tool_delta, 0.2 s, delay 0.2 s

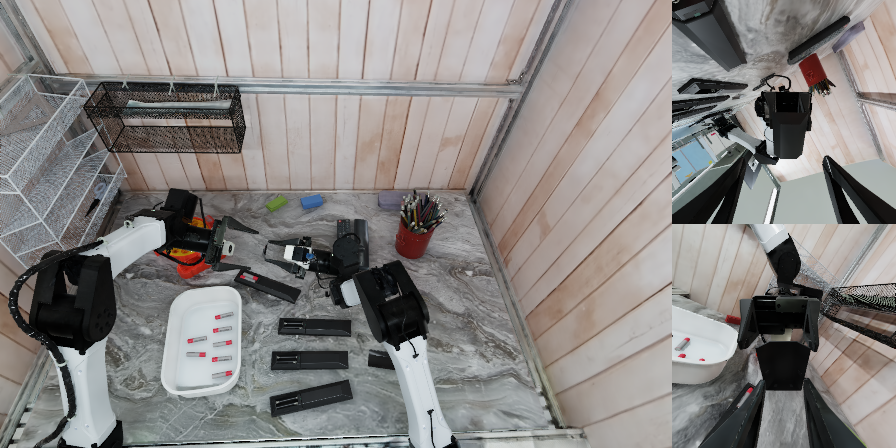R -131 748 529, -99 -12 12, 16 -49 86, 40. L -179 720 515, 97 26 -3, 16 -47 87, 81. Camera 879, 3 77 64, 100 -3 0

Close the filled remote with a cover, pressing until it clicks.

R500499500501500500494 L501506515500500500501
